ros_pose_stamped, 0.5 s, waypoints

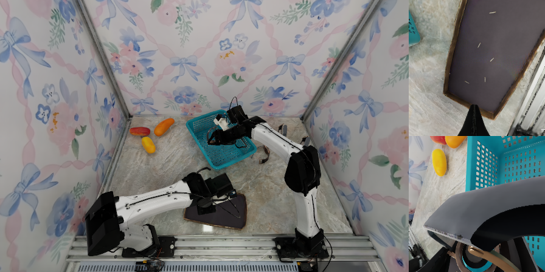R 425 38 154, 16 64 -75, 43 -73 -53, 67. L 146 78 130, 27 -12 -95, -95 -17 -25, 0. Camera -125 106 871, 63 -2 -77, 0 -100 2
right_pose: {position: {x: 0.4250, y: 0.0376, z: 0.1537}, orientation: {x: -0.918, y: -0.184, z: -0.150, w: 0.317}}
right_gripper: {position: 0.0666}
left_pose: {position: {x: 0.1458, y: 0.0782, z: 0.1303}, orientation: {x: -0.751, y: 0.643, z: -0.145, w: 0.042}}
left_gripper: {position: 0.0000}

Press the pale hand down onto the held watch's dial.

right_pose: {position: {x: 0.5232, y: 0.0454, z: 0.1428}, orientation: {x: -0.870, y: -0.254, z: -0.329, w: 0.266}}
right_gripper: {position: 0.0617}
left_pose: {position: {x: 0.1424, y: 0.0809, z: 0.1189}, orientation: {x: -0.760, y: 0.641, z: -0.099, w: 0.028}}
